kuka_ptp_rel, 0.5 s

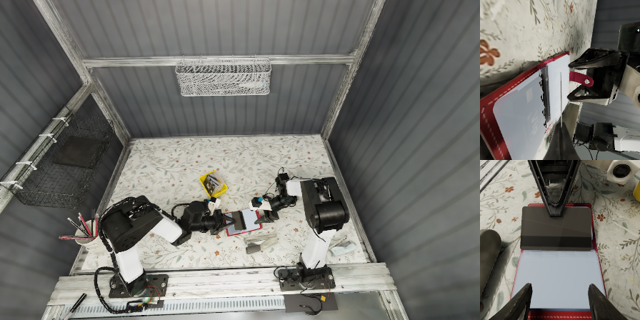R joints 7 105 50 -39 -52 -96, 245 -138 25, -15 78 -61, 98 19 0, 54. L joints -46 107 27 55 30 -77, 218 -39 38, 19 -91 -38, 9 -37 93, 0. Camera -137 -67 886, 63 -1 -78, -4 -100 -1

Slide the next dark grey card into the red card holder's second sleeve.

R: GRIP(55.1)
L: PTP_REL {A1 -0.09, A2 0.11, A3 0.04, A4 0.07, A5 -0.13, A6 -0.05}
L: GRIP(0.0)
